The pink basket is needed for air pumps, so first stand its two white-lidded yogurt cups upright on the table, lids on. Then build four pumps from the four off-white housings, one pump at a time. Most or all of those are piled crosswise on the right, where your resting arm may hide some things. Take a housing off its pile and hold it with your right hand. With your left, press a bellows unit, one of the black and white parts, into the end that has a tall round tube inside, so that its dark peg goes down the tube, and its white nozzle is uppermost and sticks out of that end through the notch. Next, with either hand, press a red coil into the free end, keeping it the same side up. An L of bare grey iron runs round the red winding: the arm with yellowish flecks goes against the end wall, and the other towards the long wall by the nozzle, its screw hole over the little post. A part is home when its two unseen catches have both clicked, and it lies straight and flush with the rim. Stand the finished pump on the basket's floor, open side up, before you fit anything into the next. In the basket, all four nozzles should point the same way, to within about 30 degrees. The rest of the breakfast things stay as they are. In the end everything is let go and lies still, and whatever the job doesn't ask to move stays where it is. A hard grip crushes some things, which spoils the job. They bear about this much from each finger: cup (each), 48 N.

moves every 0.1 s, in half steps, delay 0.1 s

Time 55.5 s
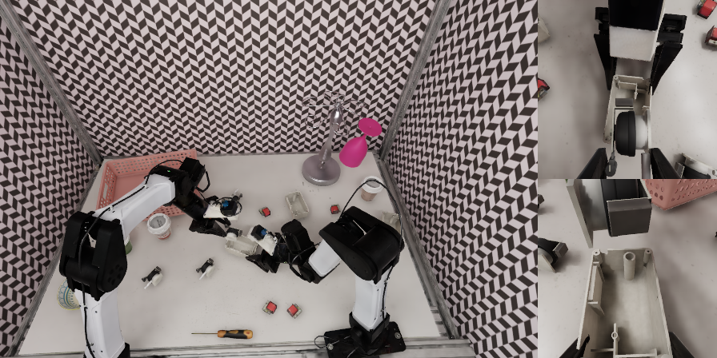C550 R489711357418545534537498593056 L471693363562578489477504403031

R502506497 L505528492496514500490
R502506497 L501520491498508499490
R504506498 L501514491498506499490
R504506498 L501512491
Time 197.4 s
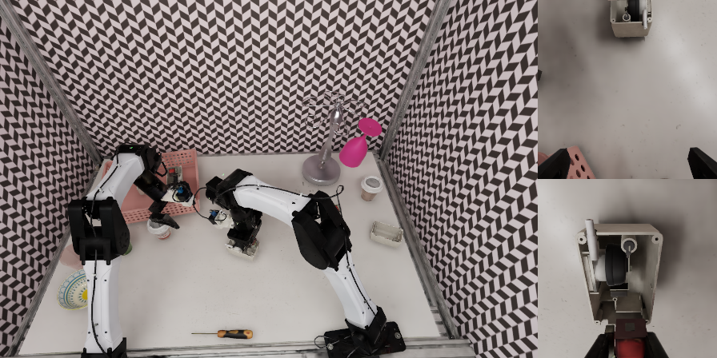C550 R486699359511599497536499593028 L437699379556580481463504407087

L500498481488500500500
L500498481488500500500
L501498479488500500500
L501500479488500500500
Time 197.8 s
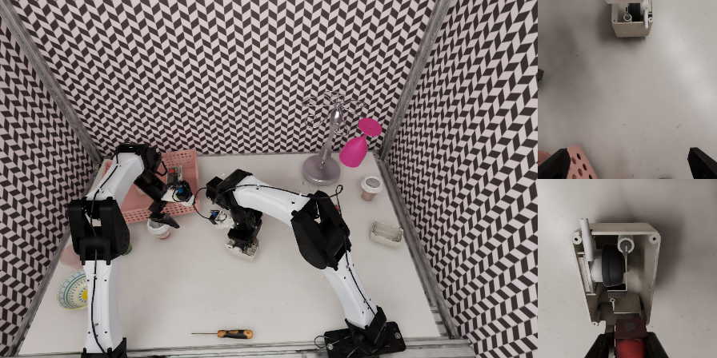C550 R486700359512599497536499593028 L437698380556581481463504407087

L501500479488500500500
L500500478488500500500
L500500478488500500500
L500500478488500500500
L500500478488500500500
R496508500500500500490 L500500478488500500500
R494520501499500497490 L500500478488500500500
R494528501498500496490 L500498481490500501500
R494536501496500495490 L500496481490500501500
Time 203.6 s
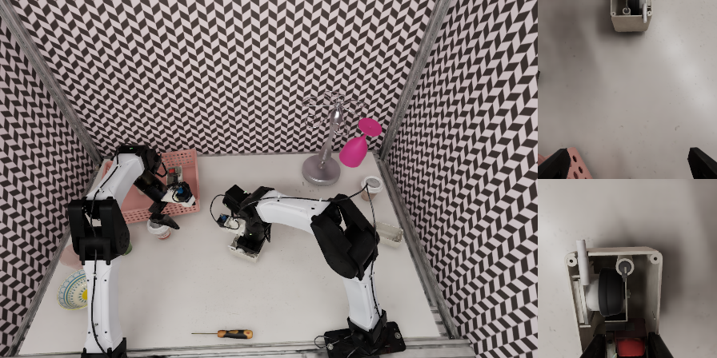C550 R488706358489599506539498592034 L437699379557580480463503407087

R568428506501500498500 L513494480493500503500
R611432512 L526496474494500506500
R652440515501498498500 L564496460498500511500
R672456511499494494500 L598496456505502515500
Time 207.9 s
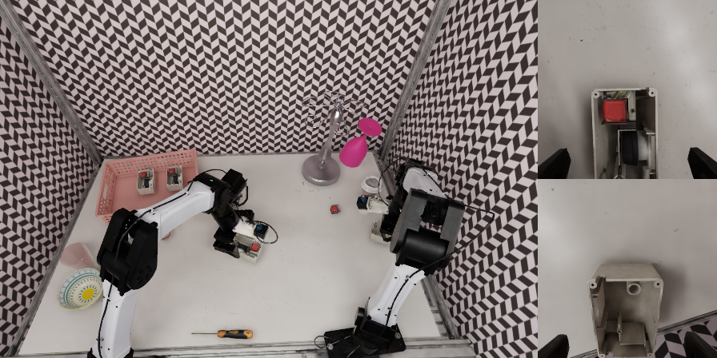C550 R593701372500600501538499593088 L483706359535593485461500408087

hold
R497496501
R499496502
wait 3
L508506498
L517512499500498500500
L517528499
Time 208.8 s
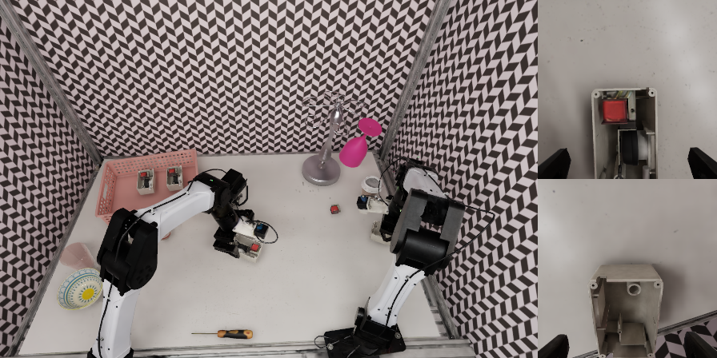C550 R593701372500600502538498592088 L483706359535593485461500408087

L520538499
L514540500
L509542497
L507540497
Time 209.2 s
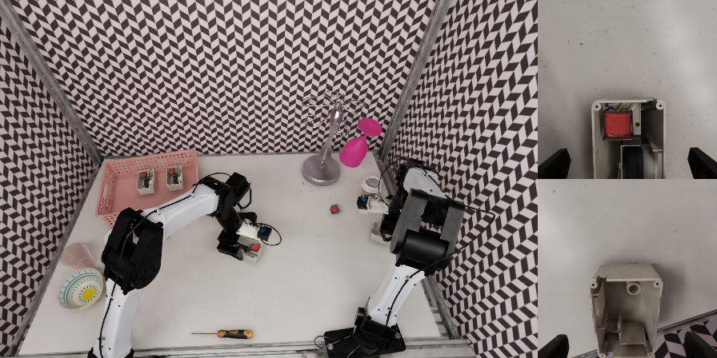C550 R593701372500600502538498592088 L485710359535592485462500408087

L507536497
L507528497
L504520498
L502514497
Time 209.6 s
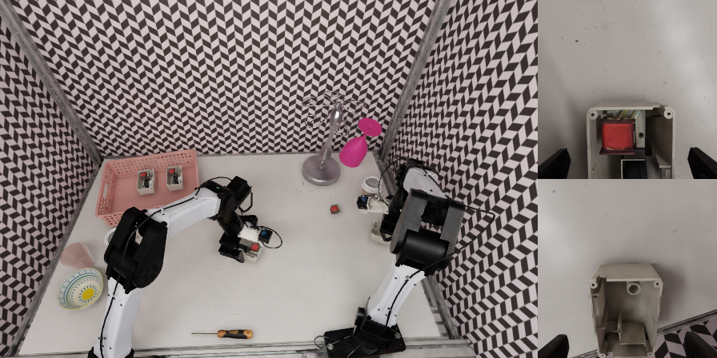C550 R593701372500600502538498592088 L485714359535592486462500407087

L500512496
L502512494
L500512493
L500512493
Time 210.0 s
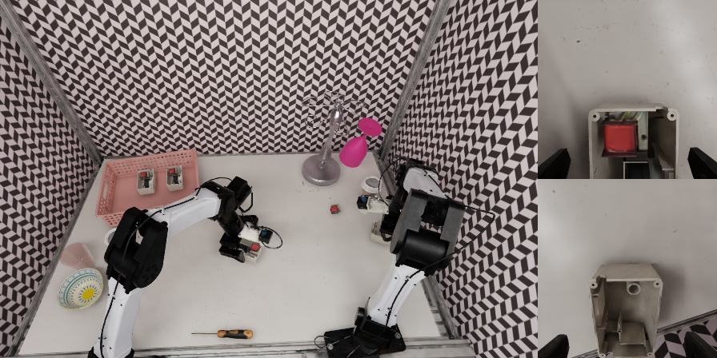C550 R593701372500600502538498592088 L486714359536592486462500407087

L499508497
hold
hold
hold
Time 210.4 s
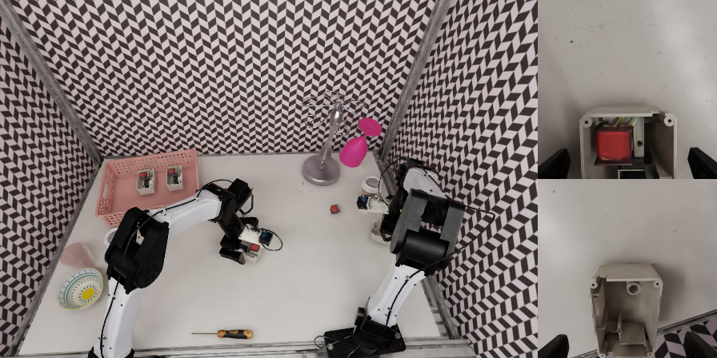C550 R593701372500600502538498592088 L486715358535592485462500408087

hold
hold
R504514498503500499500 L500500500500498500460
R508528495508500498500 L500500500500498500460
R508544495507500497500 L500500500500500500460
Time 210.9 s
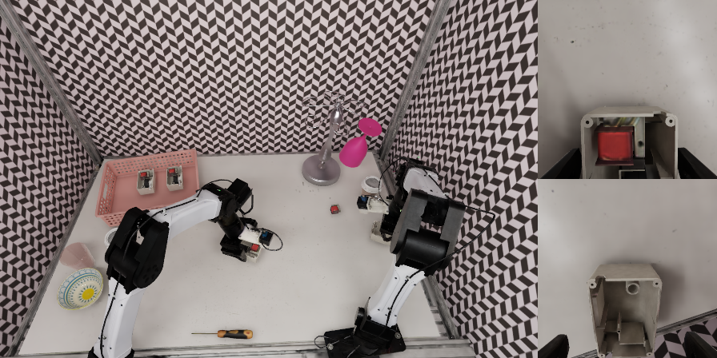C550 R593701372500600502538498592088 L486715359535592486462500408069

R503552499 L498500499500500500460
R502546511 L498500499500500500460
R502544511 L498500499500500500460
R500536507 L498482499
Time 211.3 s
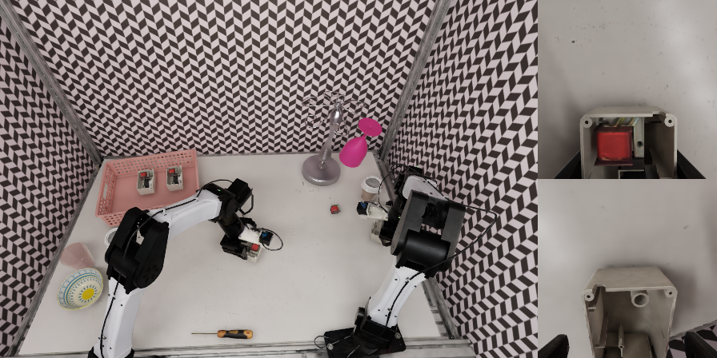C550 R594706371501600505539495592088 L486716359536592486462500407056

R497532501 L498464499
R495530497 L478424508500488504490
R494528494493498503500 L458384518497478508490
R494528494493498503500 L425352539500456512490
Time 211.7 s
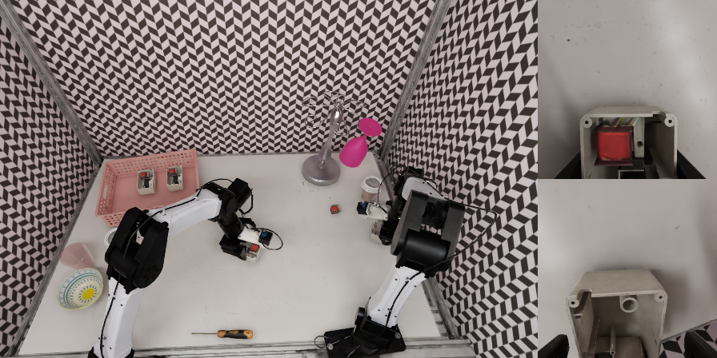C550 R594707372502600508538491592088 L485715358534593484463498407056

R494528494493498503500 L393336552501438517490
R495524492493498503500 L362336556500424522490
R496514495 L349346553499418523490
R498504499 L341376547498410522490
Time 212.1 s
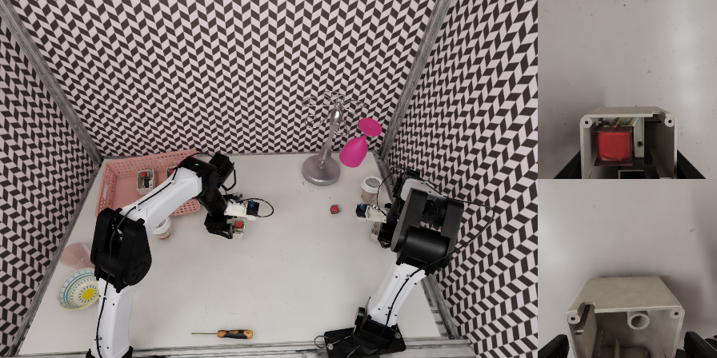C550 R594710371501600505538495592088 L471695368530595493492495400056

L335398546498404522490
L328426549500398522490
L327442558507396519490
L327458562512394515490
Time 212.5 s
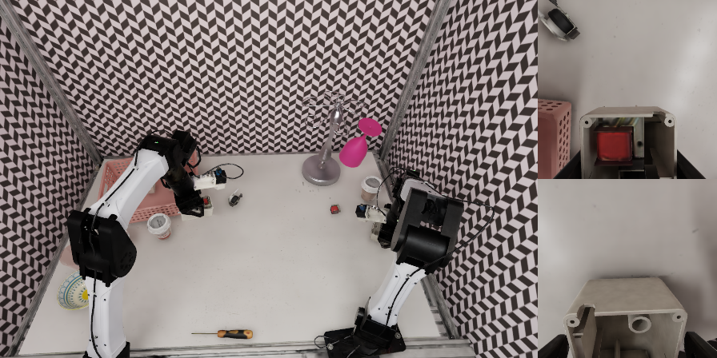C550 R594711371501600505538495592088 L446684377521598503540494408056

L328460568517392511490
L329460578523392508490
L330460586529392507490
L332470591534392503490
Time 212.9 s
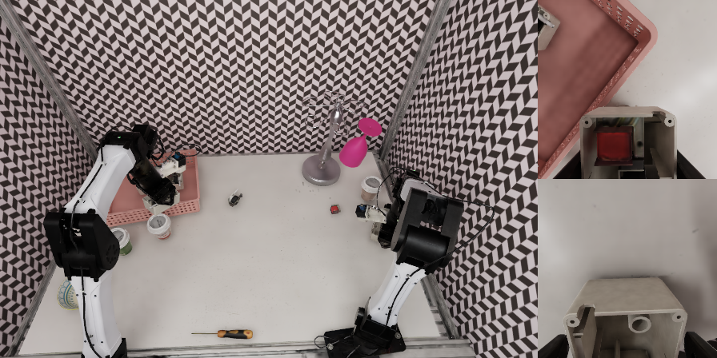C550 R594711371501600505538495592088 L419683385510599513581499442055

L332488594533392500490
L340502590534398496490
L347502589535404494490
L383498574533428497490
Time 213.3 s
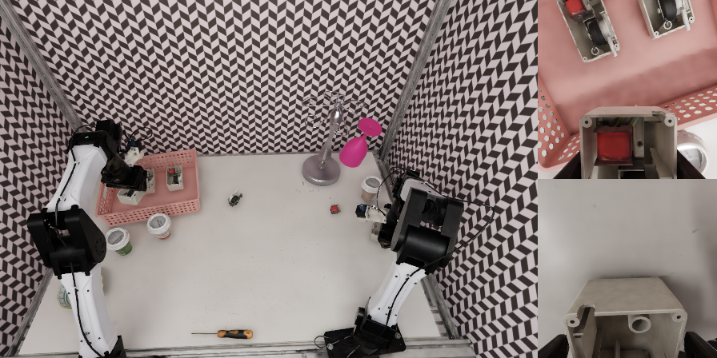C550 R594711371501600505538495592088 L394686395501597526600502491055

L417494563531448501490
L452492545525470502490
L471500534519482503490
L479496525514490504490
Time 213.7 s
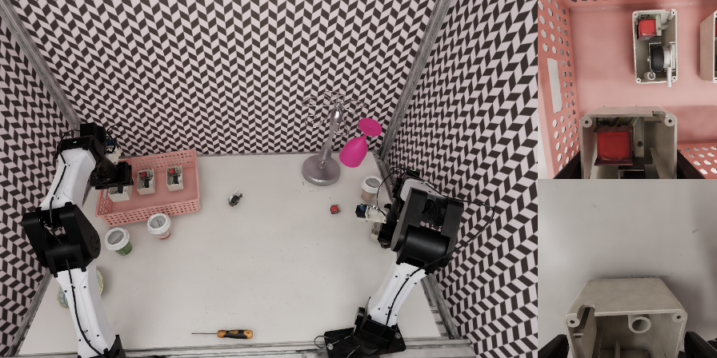C550 R594711371501600505538495592088 L383690401495594533599499517056

L484484521513494506490
L485472524515496507490
L484472521515496507490
L486474517513496506490
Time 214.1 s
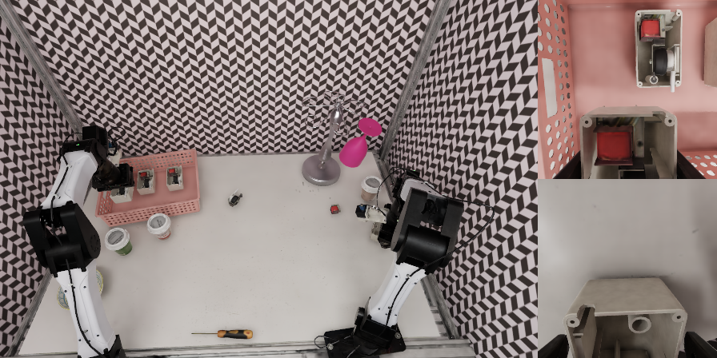C550 R594711371501600505538495592088 L383692402495594533598498519056

L485474516512496508490
L490476512510498507490
L492478509508498505490
L494480506505498503490
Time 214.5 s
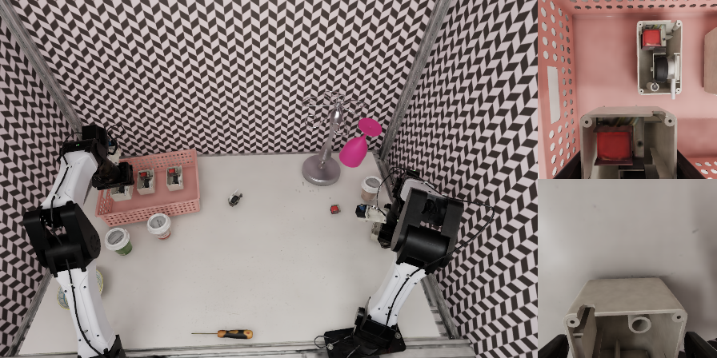C550 R594711371501600505538495592088 L382691404494593536598499519056

L496482502
L498482499
L500482500
L500482500
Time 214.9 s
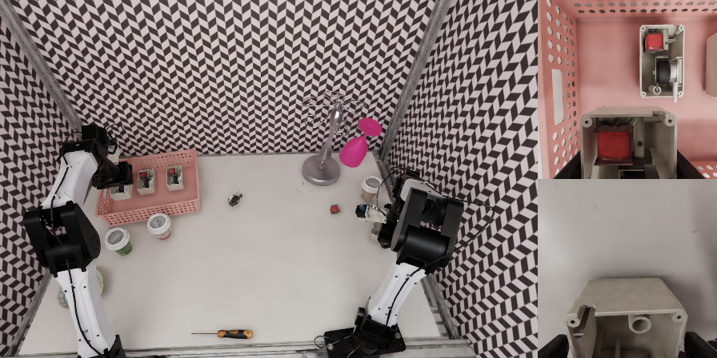C550 R594711371501600505538495592088 L381691404493593537598500520056

L500484500
L501488498
L502492497
L499496497
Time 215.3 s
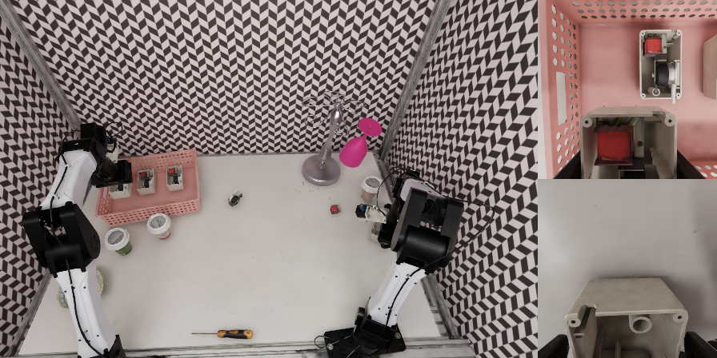C550 R594711371501600505538495592088 L381689404492592538598500520056

L501500498
hold
hold
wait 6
R500500500500500500460
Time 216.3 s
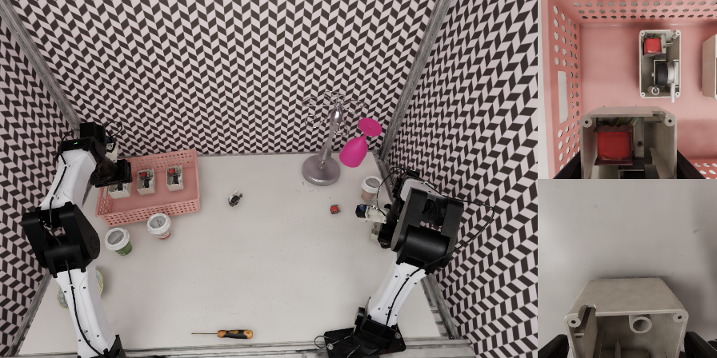C550 R594711371501600505538495592088 L381689404492592538598500520056

R500500500500500500460
R500500500500500500460
R500500500500500500460
R500500500500500500460
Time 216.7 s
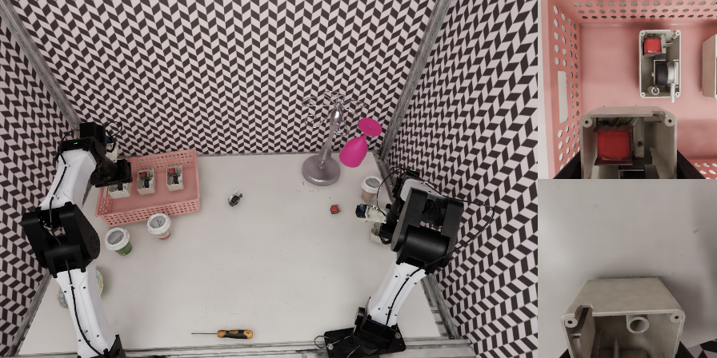C550 R594711371501600505538495592056 L381689404492592538598500520056

R500500500500500500460
L497518493
L493532488
R500482500 L488550482
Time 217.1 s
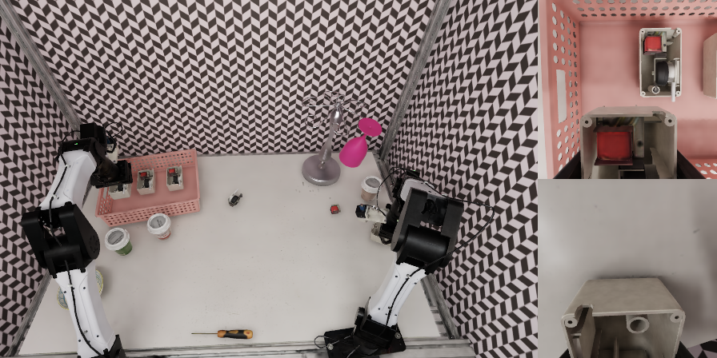C550 R594711371501600505538495592056 L381690403492593537598500520056

R500466500 L481556485
R469438497 L479550496508502503490
R442412501 L480542509511502502490
R393410500508500498490 L485536519512504503490
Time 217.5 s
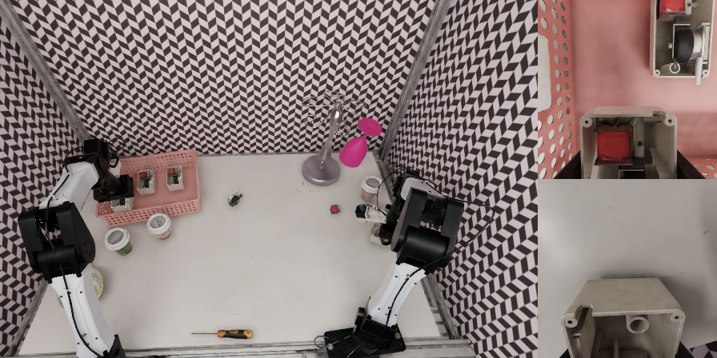C550 R593710370500600502538498593056 L381700398493594533598500522056

R360420495509502497490 L490538520511504502490
R339444487506508499490 L491538518508504503490
R335466475500512500490 L492538516508504503490
R341480474500516500490 L493536515506504502490
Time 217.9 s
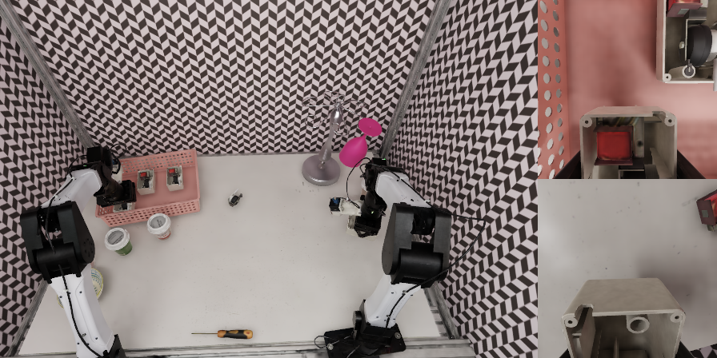C550 R572698370500600506531494595056 L380707398492593535598500522056

R344482476503518499490 L493538510
R347482480506520499490 L493534510
R346482484508522498490 L493536510
R343482492508522498490 L494536506
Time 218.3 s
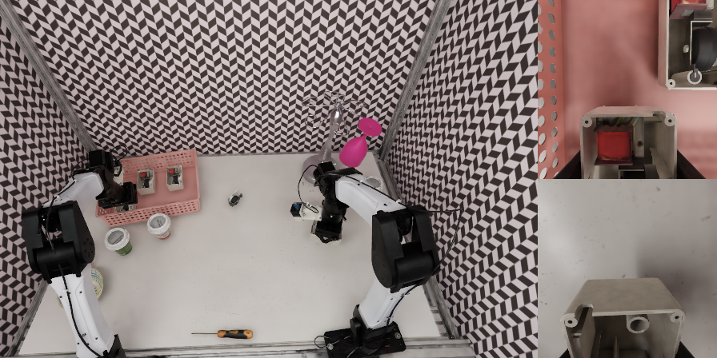C550 R543698365499600502528498596056 L380709400491592538598500522056

R340484501508522498490 L495534504
R339494503508520498490 L494532501496504500514
R340500501508520498490 L494530501496504500514
R339504499509520501490 L496532500496504500513
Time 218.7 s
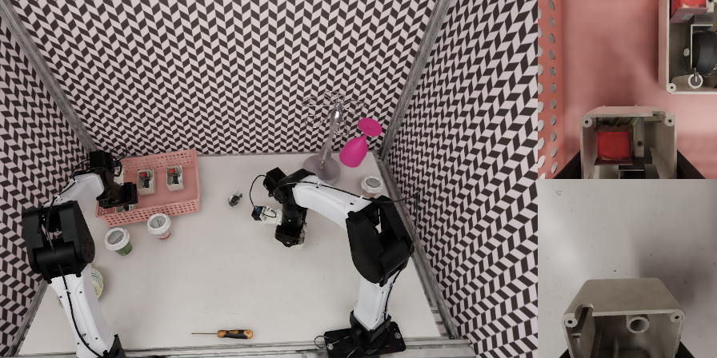C550 R516697362500600503529498596056 L379710400491591540598500522056

R338508500509518501490 L497532498496504500500
R363514502508518503490 L498516496494502498500
R386520503508516503490 L499500494492502497500
R436532507507514500490 L502466494494502498500
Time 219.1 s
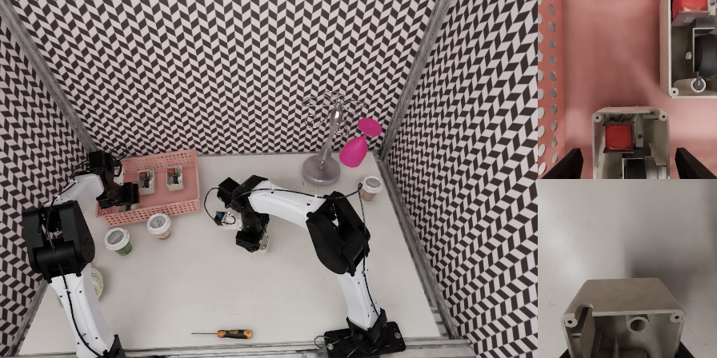C550 R487702359499600503531497595056 L379711401491591540598501521068

R466540512509512501490 L502432497
R485534516508510503490 L508398495
R488528518509508504490 L514374490
R488524518509506504490 L566380490496514500500
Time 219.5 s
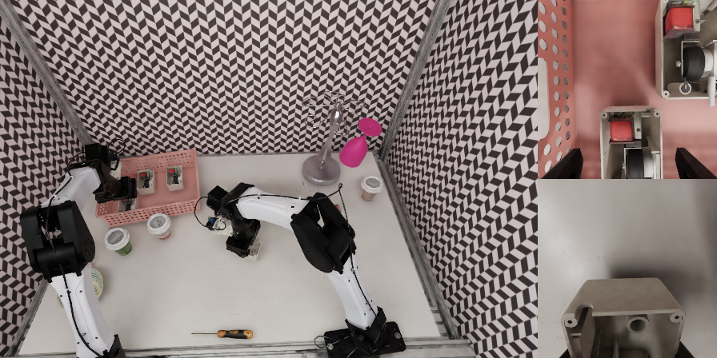C550 R482708358501600502534498594056 L378702402491591539598501520068

R489524517509504504490 L614396490493524500500
R490518515508504503490 L662436485488534500486
R490510515508504503490 L686460489489540502486
R490504515508504503525 L680474490491540503492
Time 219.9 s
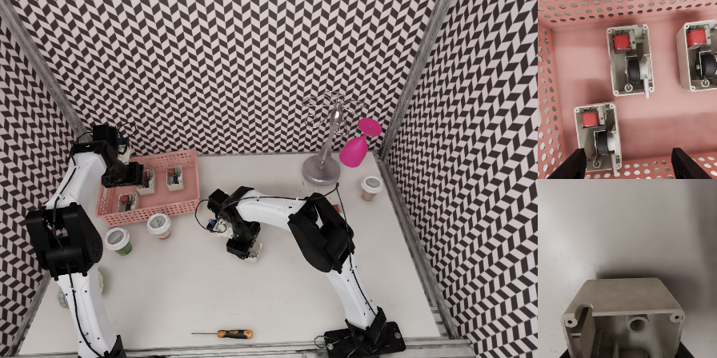C550 R482711358500600503535497594056 L394689405496592540600501508059

R493504515508504503525 L665478495495538504500
R493504515508504503522 L658480502497536505500
R494504513507504500500 L658496506497536505500
R495490511508504505500 L660512506493536507500
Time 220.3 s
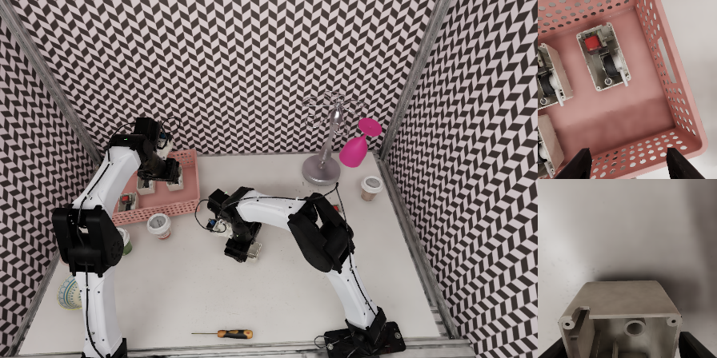C550 R482711359499600504535497594079 L423684406505591541599501485055

R497478508510502511500 L662518500492538509500
R502476504515500536500 L659516500500538507500
R505468503523500560500 L657514496506538506500
R496454509532498583500 L641540496508534505500
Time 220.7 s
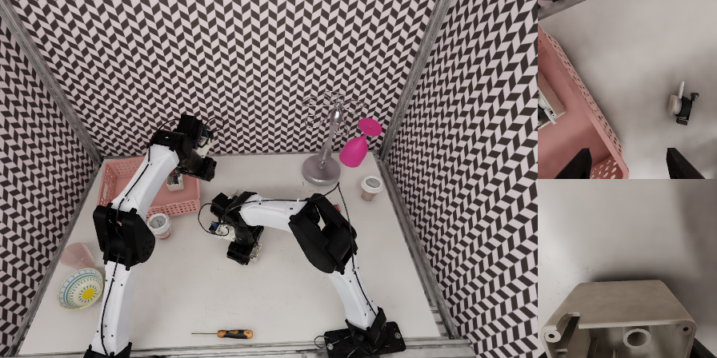C550 R483714358498600506536495593079 L448685410512591540594502467055

R474442529541496598500 L631562504509530504500
R455442537546494606500 L582590505501520506500
R449440534548492607500 L543604511495510508500
R449434534548490607500 L513590509489504510500
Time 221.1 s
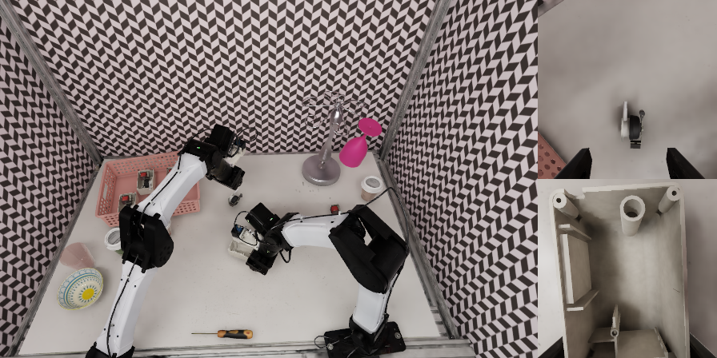C550 R493715353463591518541499591079 L471694409519590540586504449055

R452426533550490606500 L500566507490500508500
R457432530542490589500 L497538505496498507500
R460436524536490573500 L496520500
R460444524529492552500 L496510500
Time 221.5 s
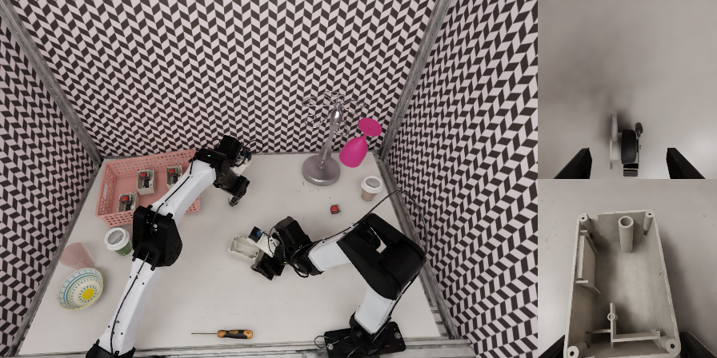C550 R494715354431566530541501591079 L473705410517592536585504448055

R465452521523494538500 L497508498
R472454518519494526500
R479458518516496520500
R484462514512496515460 L497498498
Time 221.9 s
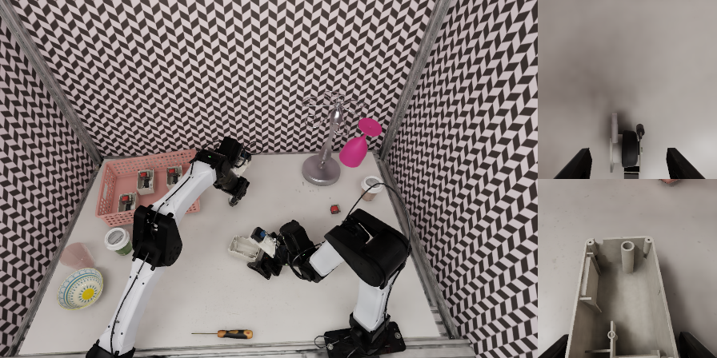C550 R491714355422554533539500592079 L472706410516592535585505448055

R488468511509498513460 L497498498
R490472508507498512460 L497498498
R490472508508498510460 L498494499
R492474509508498510460 L501494498
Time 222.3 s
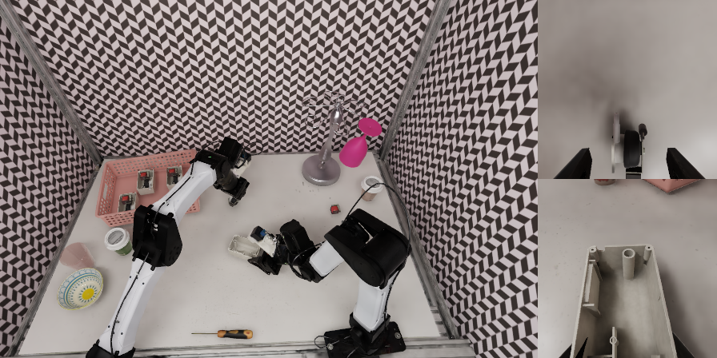C550 R491713356421552533539500592056 L472707410515592535586506449055

R493480507507498507460 L501494498
R494492506506498506490 L501494498
R496508502 L501494498
R499512502 L501494498
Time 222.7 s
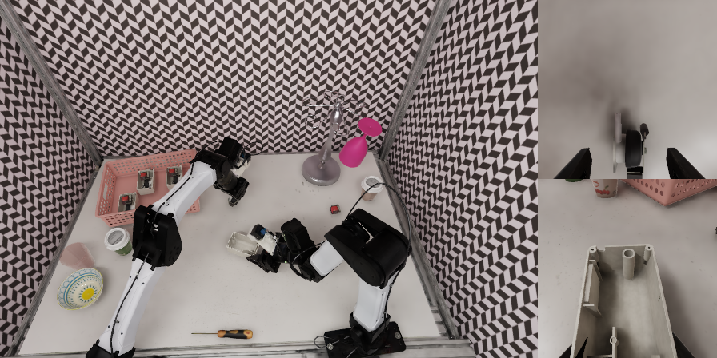C550 R489710357419547534538499593056 L472707410515592536586506449055

R503516499 L498494499
R503508499 L498494499
R501506498 L501494498
R502508497 L501494498
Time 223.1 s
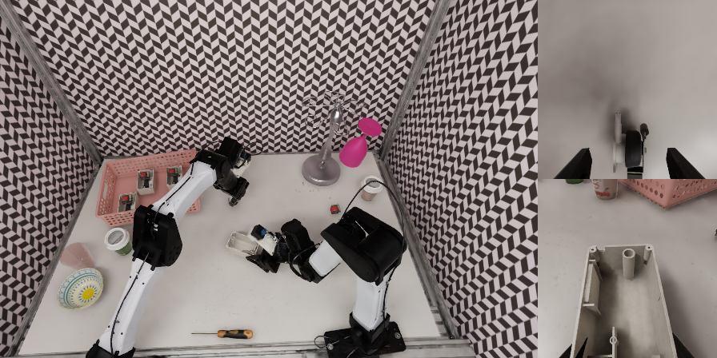C550 R489711357418546534538498593056 L472707410515592536586506449055

R502510497 L501494498
R502510497 L500494500
R502508497 L500494500
R501504498 L500494500
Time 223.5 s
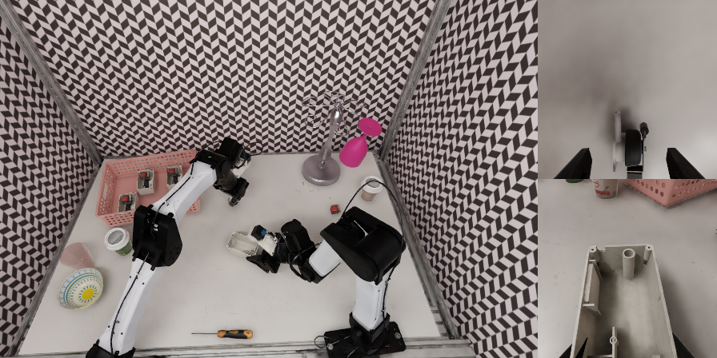C550 R489712357418546534538498593056 L471707410514592535586506449055

L500494500
L500496500
hold
hold
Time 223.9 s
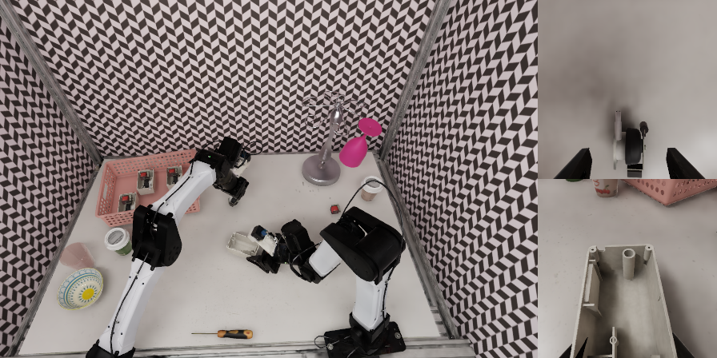C550 R489712357418547534538499593056 L471706410515592536586506449055

hold
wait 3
R502504501 L505510508
R502506501 L507520512
R502508501 L507532512
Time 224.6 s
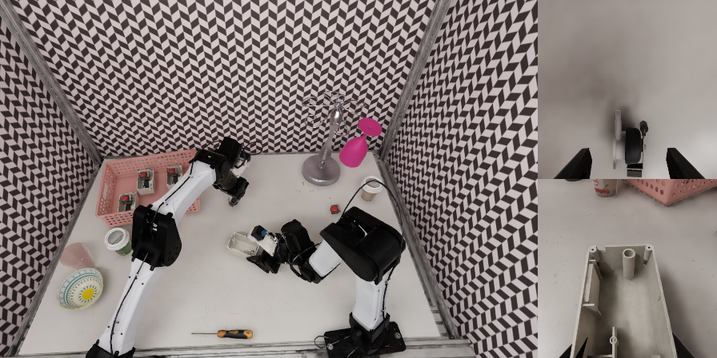C550 R490712357418547534538499593056 L471706410515592536586506449055

R500508500 L507544514
L506554513
L503564507
L501564503493502503500
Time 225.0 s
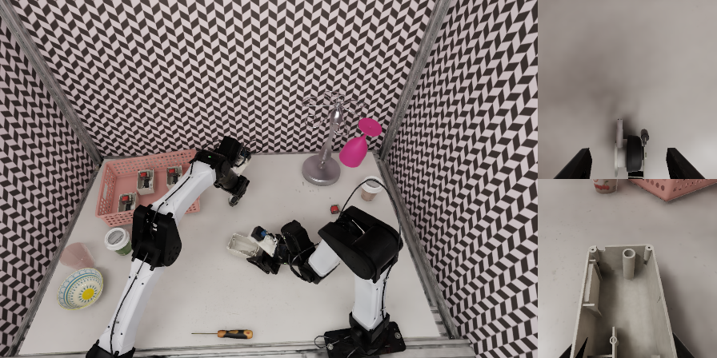C550 R490713357419547534538499593056 L472706412516591539586506449055

L500560500492502502500
L502550501493502503500
L501550498493502503500
L501550498493502503500
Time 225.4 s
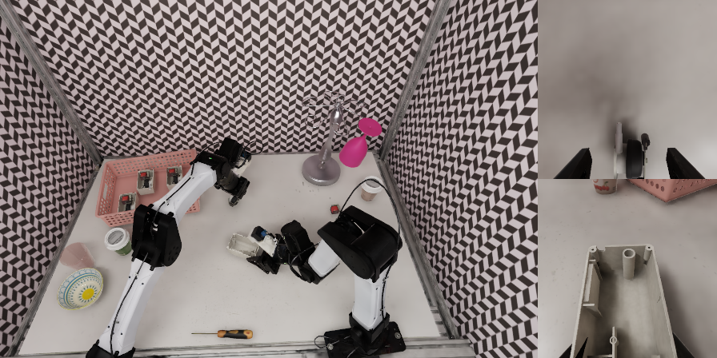C550 R490713357419547534538499593056 L472707412516591539586506449055

L501550498493502503500
L500546496493502503500
L500536496493502503500
L500520496
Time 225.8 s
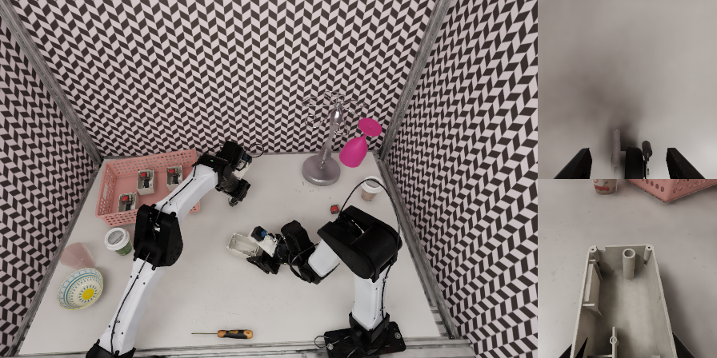C550 R490713357419547534538499593056 L473712412515592537586506449055

hold
L502490501
L502486501
L502486501
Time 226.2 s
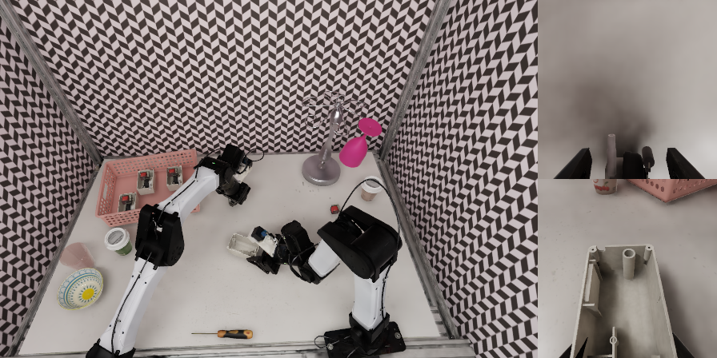C550 R490713357418547534538499593056 L472715411515592535586506449055

L502486501
L501486503
L499488502
L500490500
L499496497
L498496499
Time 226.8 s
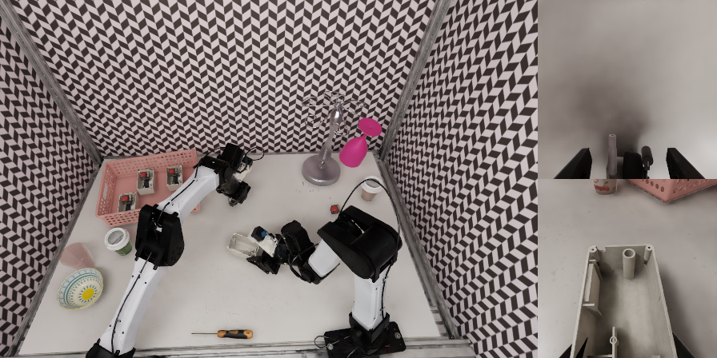C550 R490713357418547534538499593056 L473714412515592536585506448055

R500502500 L496496495
R500504500 L495498490
R500504500 L494496491500498500460
R500504500 L498484499504498498460
R501506498 L503472509508500495464
R501504498 L503470509508500495474
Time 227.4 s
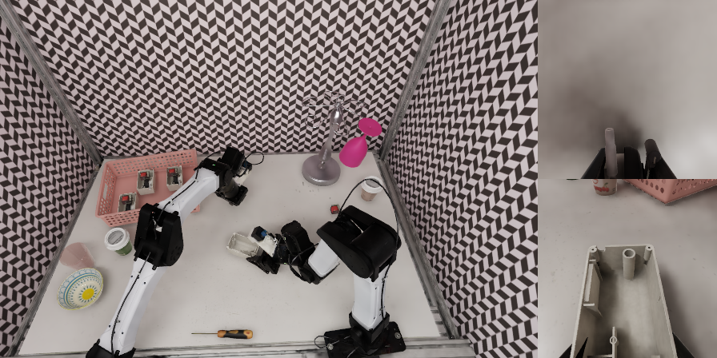C550 R489713357418546534538498593056 L472718409514594532585505448027

R501506498 L502472508507498497474
R503504499 L502472508507498497474
R503504499 L502458508507498497490
R502504497 L500450507506498499490
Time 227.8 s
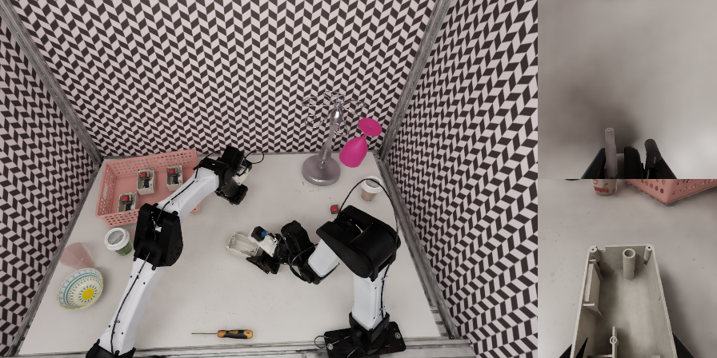C550 R489713357418546534538498593056 L472716410515593534585505448027

R502504497 L491430487
R502504497 L479414465
R503504499 L460430429
R501504498 L447448409
